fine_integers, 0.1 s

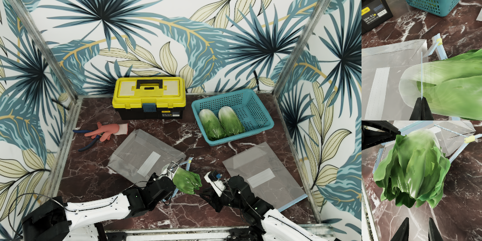R 160 -105 78, 35 76 -54, 73 -58 -36, 24. L 224 37 110, 70 -34 -63, -56 -81 -19, 1. Camera -97 2 996, 56 -2 -83, -3 -100 1
16007,-10540,7762,-21446,-7899,-8762,2444,22372,3696,11004,25946,-9364,13059,126

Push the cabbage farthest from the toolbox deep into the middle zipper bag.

16371,-10274,8538,-21109,-7913,-9221,2388,22925,3957,11662,26012,-9285,13559,0
